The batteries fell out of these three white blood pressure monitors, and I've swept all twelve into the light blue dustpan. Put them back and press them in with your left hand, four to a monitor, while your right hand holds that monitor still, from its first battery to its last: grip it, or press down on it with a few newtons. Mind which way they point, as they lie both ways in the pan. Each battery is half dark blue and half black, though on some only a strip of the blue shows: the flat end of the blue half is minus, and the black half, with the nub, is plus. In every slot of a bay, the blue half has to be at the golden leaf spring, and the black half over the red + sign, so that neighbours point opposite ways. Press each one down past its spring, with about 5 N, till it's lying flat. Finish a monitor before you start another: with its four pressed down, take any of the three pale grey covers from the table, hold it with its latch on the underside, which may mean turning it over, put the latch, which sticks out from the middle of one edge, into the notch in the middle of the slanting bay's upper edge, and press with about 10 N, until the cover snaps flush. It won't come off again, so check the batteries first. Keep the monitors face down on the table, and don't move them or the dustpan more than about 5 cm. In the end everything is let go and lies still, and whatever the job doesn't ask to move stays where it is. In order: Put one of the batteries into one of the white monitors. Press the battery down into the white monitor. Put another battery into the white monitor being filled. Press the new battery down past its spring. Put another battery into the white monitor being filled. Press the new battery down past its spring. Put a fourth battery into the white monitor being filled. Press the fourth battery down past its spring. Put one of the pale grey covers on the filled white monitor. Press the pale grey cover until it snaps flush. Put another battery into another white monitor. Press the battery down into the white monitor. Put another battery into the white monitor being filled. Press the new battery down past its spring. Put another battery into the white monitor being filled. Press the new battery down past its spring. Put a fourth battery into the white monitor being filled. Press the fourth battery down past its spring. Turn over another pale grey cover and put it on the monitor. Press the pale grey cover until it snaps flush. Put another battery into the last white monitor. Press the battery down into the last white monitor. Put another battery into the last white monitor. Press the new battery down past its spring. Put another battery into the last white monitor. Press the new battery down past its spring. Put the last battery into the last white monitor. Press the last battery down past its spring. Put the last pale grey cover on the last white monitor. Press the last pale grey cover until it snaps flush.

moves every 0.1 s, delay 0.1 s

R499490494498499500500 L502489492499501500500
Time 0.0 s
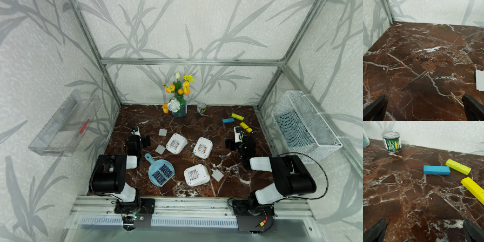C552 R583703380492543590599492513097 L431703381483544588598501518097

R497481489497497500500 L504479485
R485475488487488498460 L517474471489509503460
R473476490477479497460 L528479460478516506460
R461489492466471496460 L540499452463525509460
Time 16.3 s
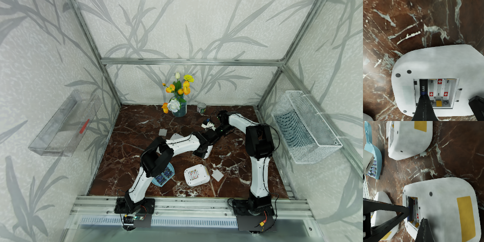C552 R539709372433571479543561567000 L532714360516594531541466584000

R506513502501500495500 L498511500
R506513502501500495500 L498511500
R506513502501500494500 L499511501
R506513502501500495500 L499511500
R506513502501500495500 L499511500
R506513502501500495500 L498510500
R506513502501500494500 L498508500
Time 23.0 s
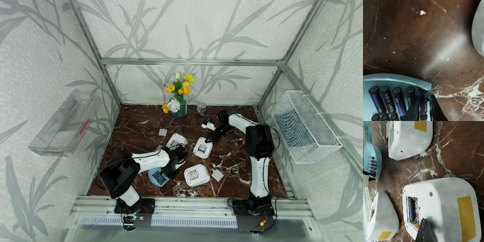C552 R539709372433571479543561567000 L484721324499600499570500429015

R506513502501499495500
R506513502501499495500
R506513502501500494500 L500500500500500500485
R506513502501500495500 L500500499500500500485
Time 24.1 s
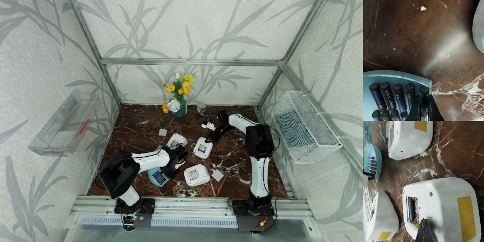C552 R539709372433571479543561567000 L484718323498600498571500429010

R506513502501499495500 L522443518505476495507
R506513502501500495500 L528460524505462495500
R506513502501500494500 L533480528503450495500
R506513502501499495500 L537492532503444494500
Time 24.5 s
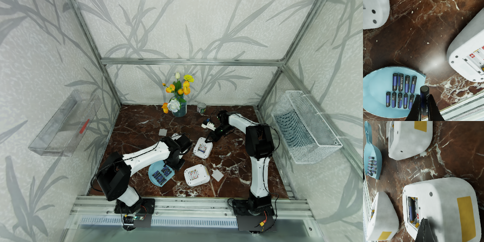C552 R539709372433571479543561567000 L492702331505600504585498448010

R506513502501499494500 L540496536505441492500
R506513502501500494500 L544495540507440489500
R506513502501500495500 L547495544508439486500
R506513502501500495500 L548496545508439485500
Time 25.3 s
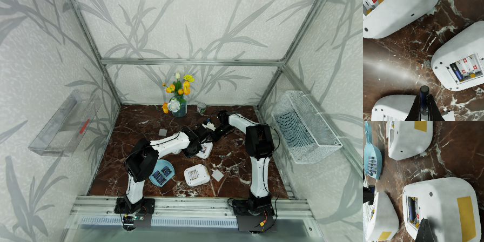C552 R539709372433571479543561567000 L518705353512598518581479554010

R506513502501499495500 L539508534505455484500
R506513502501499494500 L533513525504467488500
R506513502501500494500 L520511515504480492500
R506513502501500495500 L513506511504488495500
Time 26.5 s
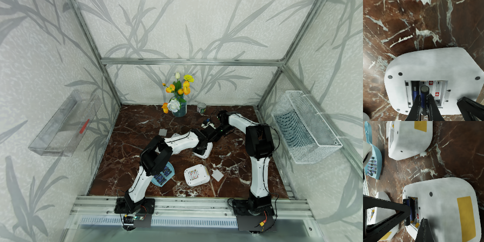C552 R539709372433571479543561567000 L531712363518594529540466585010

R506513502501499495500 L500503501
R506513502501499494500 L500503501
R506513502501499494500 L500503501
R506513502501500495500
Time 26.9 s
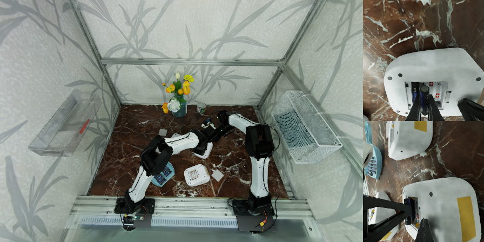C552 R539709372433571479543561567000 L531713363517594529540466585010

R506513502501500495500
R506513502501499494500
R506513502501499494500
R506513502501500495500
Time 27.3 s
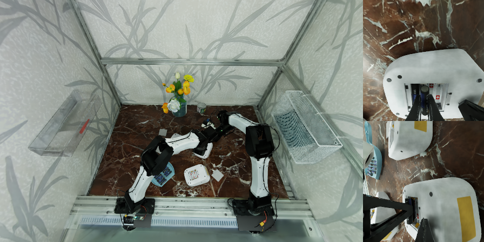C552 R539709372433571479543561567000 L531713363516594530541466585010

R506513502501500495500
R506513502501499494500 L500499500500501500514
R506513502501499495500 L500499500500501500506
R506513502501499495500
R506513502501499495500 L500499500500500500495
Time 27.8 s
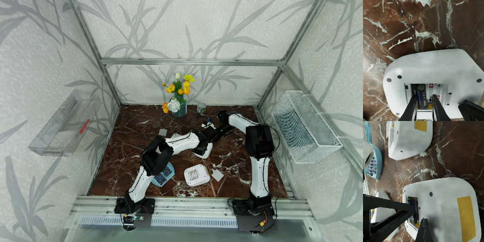C552 R539709372433571479543561567000 L531713363516594530541466585018

R506513502501499494500
R506513502501499495500
R506513502501500495500
R506513502501500494500
R506513502501499494500
R506513502501499495500 L500500500500500500493
R506513502501500495500 L500500500500500500493
R506513502501499494500
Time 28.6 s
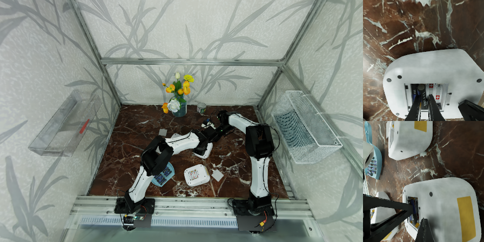C552 R539709372433571479543561567000 L531713363516594530541466585009

R506513502501499494500
R506513502501499495500
R506513502501499495500
R506513502501500494500 L500502501
R506513502501499494500 L499505501499500501500
R506513502501499495500 L499510501
R506513502501499495500 L499513501498500502500
R506513502501499494500 L499513500
R506513502501500494500 L500513500
R506513502501500495500 L500512500
R506513502501499495500 L500512500
R506513502501499494500 L500513500
R506513502501499495500 L500512500
R506513502501500495500 L500512500
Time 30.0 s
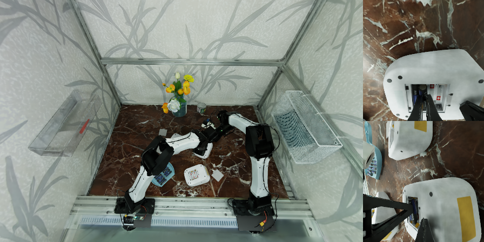C552 R539709372433571479543561567000 L531714363515594530541466585007

R506513502501499495500 L499510499
R506513502501499494500 L499507499
R506513502501499494500 L499507499
R506513502501500495500 L499507499
R506513502501500495500 L499507499
R506513502501499494500 L499507499
R506513502501499494500 L499507499
R506513502501500495500 L499507499
R506513502501499495500 L499507499
R506513502501499495500 L499506499
R506513502501500494500 L499507499
R506513502501499495500 L497495495
R506513502501499495500 L496484491
R506513502501499495500 L488469483499506503508
R506513502501499494500 L481454475499511505508
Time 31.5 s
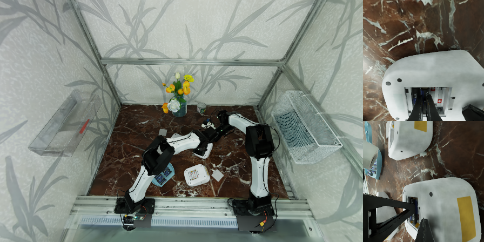C552 R539709372433571479543561567000 L531715363515594530542467585008

R506513502501499494500 L468454467499526509505
R506513502501499495500 L460458462499538512500
R506513502501499495500 L456468460498548514500
R506513502501499495500 L456476462498553515500
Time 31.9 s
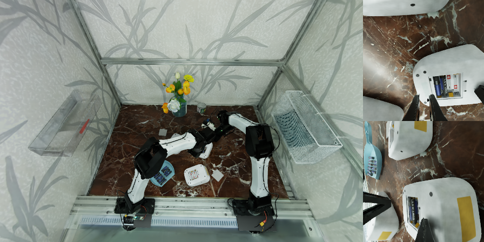C552 R539709372433571479543561567000 L524709357511596525559473576014

R506513502501499494500 L456481462497555514500
R506513502501500495500 L454482464497556512500
R506513502501500495500 L454482466497557510500
R506513502501499495500 L455483466497557508500
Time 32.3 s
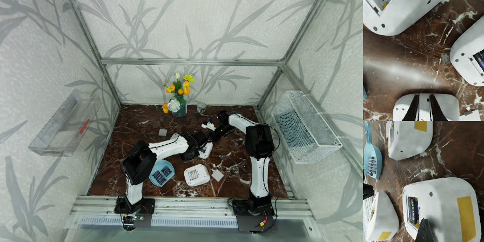C552 R539709372433571479543561567000 L509707344505599515595491531014

R506513502501499494500 L456485466496558507500
R506513502501500494500 L456488465495558506500
R506513502501500495500 L456491465494558505500
R506513502501500495500 L456493465494558504500
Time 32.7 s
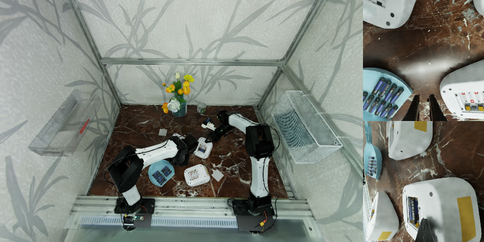C552 R539709372433571479543561567000 L495707334501600507597501477014

R506513502501499495500 L462504471494550502500
R506513502501499495500 L468513478495542500500
R506513502501499494500 L480518488497528499500
R506513502501499495500 L491516497500517496500
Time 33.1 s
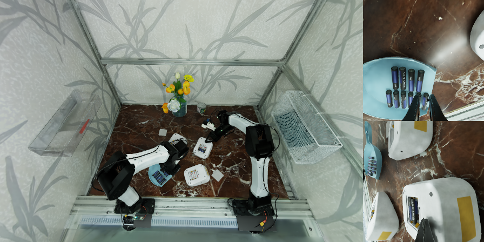C552 R539709372433571479543561567000 L482713325494600498576503436014

R506513502501499495500 L502508504503509494500
R506513502501499495500 L504504506503505494500
R506513502501500495500 L504500504502502495500
R506513502501499494500 L502497503502501496500
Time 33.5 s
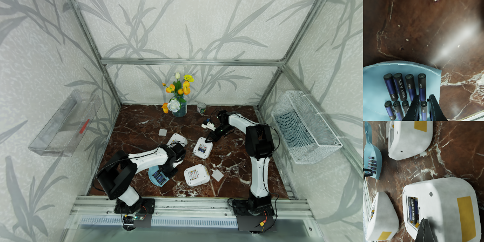C552 R539709372433571479543561567000 L480718325495600498569502427014

R506513502501499495500 L501495501501500496500
R506513502501500495500 L501494500501499497500
R506513502501499495500 L500494499500499497500
R506513502501499495500 L500494499500499497500
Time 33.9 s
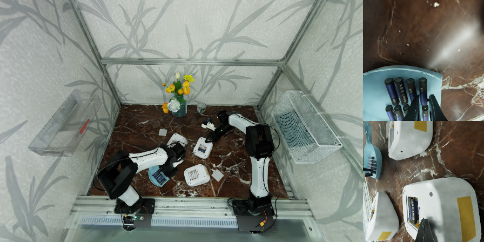C552 R539709372433571479543561567000 L481718325496600499568502426014

R506513502501499494500 L500494499500499497500
R506513502501499495500 L500494499
R506513502501500495500 L501494499
R506513502501500494500 L500497499
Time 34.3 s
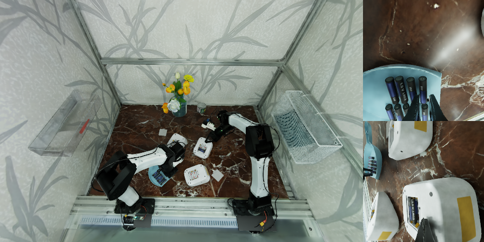C552 R539709372433571479543561567000 L481717325498600499568500427014

R506513502501499495500
R506513502501499495500
R506513502501499495500
R506513502501499494500
R506513502501500495500 L499500500500499501500
R506513502501500495500 L498501500500497501500
R506513502501499495500 L498502500
R506513502501499494500 L498503500
R506513502501499494500 L499503501
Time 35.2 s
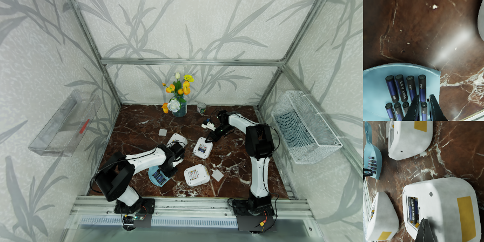C552 R539709372433571479543561567000 L481717325499600499569500427014

R506513502501500495500 L500503501
R506513502501500495500 L500505502
R506513502501500495500 L500508501
R506513502501499494500 L501510502
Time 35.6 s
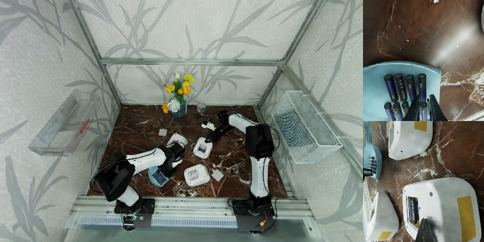C552 R539709372433571479543561567000 L480718324498600498569500427014

R506513502501499495500 L502511503
R506513502501500495500 L502510503
R506513502501500495500 L501508503
R506513502501499494500 L501506503
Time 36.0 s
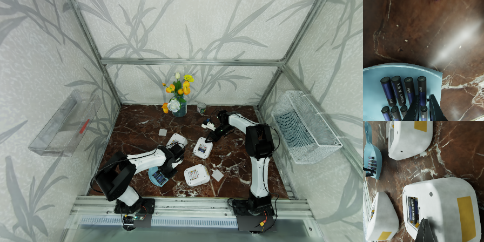C552 R539709372433571479543561567000 L480719324499600499569500427014

R506513502501499495500 L501505503
R506513502501500495500 L501505502
R506513502501500495500 L501505502
R506513502501499494500 L501504502
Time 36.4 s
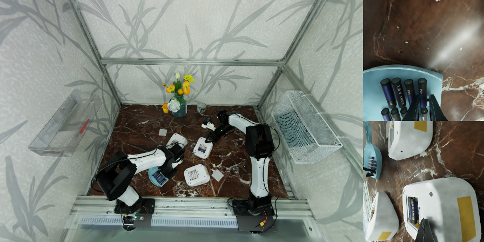C552 R539709372433571479543561567000 L480720325499600499569500428014

R506513502501499494500 L501502501
R506513502501499495500
R506513502501500495500
R506513502501499495500
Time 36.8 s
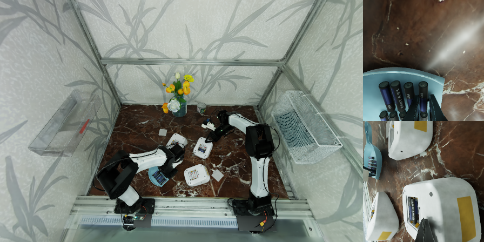C552 R539709372433571479543561567000 L480721325498600498570500429014

R506513502501500495500
R506513502501500494500
R506513502501499495500 L500500500500501500486
R506513502501499495500 L500500500500501500486
R506513502501499495500 L500500500500501500491
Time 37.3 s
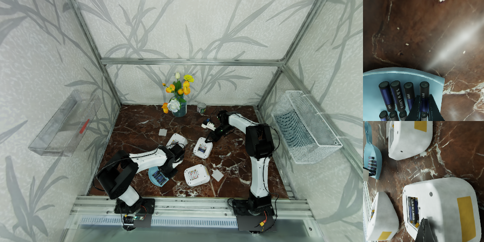C552 R539709372433571479543561567000 L480721325499600498570500429010

R506513502501500495500 L500500500500501500491
R506513502501499495500 L500500500500501500491
R506513502501499494500 L500486500
R506513502501499494500 L500473500
R506513502501500495500 L505452504501496499491
R506513502501500495500 L510436507503492497491
R506513502501499495500 L523445516504476496507
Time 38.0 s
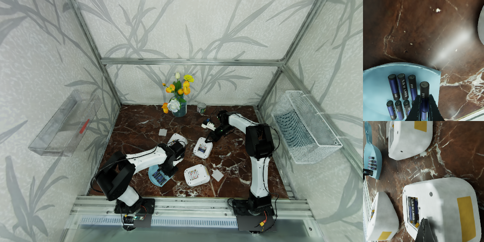C552 R539709372433571479543561567000 L481716326498600499571500429010

R506513502501499495500 L531462522504461496500
R506513502501500494500 L538483525503449495500
R506513502501499494500 L543495530503443494500
R506513502501499495500 L545498535504439492500
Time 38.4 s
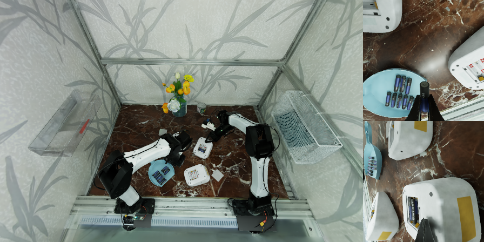C552 R539709372433571479543561567000 L492701333505600505587498451010

R506513502501500495500 L550496541507437489500
R506513502501499495500 L552496544508437486500
R506513502501500494500 L552497544507437485500
R506513502501499495500 L551499544506437483500
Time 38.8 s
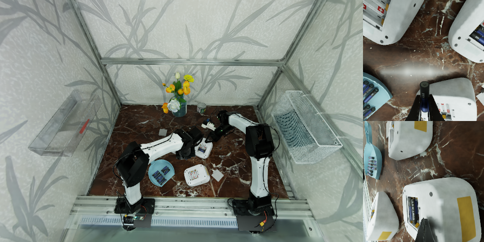C552 R539709372433571479543561567000 L508702345508599512599490513010

R506513502501499495500 L551500544505437481500
R506513502501500494500 L550503542504440481500
R506513502501499494500 L549505540504442480500
R506513502501499494500 L541511531503454484500
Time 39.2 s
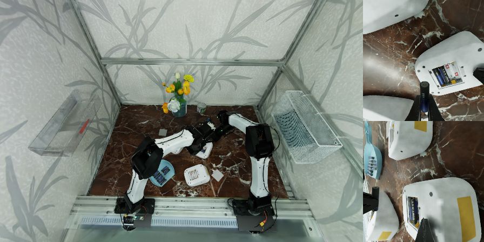C552 R539709372433571479543561567000 L524704357514597521573475564010

R506513502501500495500 L532516523503465488500
R506513502501500495500 L519514514503478493500
R506513502501500495500 L511509510503487496500
R506513502501499494500 L506504508503493497500
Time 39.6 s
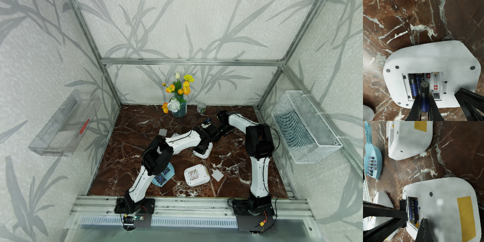C552 R539709372433571479543561567000 L533711363516595527546469583010

R506513502501499495500 L504503507503496498500
R506513502501500495500 L503505505503497500500
R506513502501500495500 L501507504502498501500
R506513502501499494500 L499507503502498501500
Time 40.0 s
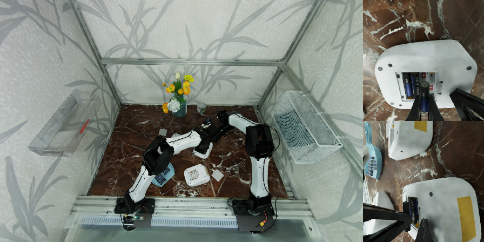C552 R539709372433571479543561567000 L535711364518594528542466584010

R506513502501499494500 L499506502
R506513502501500495500 L499505502
R506513502501500495500 L499504502
R506513502501499495500 L499504502
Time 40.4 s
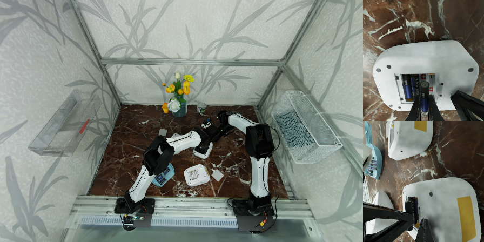C552 R539709372433571479543561567000 L535711364518594529542466584010

R506513502501499494500 L499504501
R506513502501499494500 L499505500
R506513502501500495500 L499504499
R506513502501500495500 L500502499
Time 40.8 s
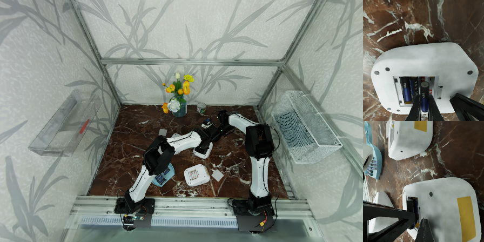C552 R539709372433571479543561567000 L534712365517594530541465584010

R506513502501499495500
R506513502501499494500
R506513502501500494500
R506513502501500495500
R506513502501499495500 L500499500500500500514
R506513502501499495500 L500499500500500500506
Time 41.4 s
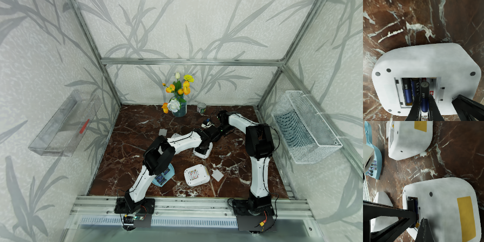C552 R539709372433571479543561567000 L534712364517594530541465584012

R506513502501499494500
R506513502501499494500 L500499500500500500495
R506513502501500495500
R506513502501500495500
